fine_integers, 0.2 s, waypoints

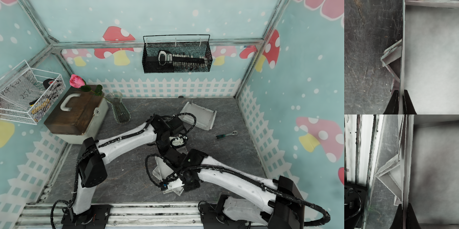R 112 -142 106, 2 0 -100, 95 32 1, 4. L 251 -50 106, 2 -7 -100, -93 -36 0, 4. Camera -53 -79 796, 62 0 -78, 0 -100 0
11190,-14167,10640,18255,25429,161,368,25069,-5034,10618,25487,-17563,927,413

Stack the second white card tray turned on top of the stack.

11192,-14171,10640,18245,25437,159,265,25068,-5031,10618,25487,-17563,925,254
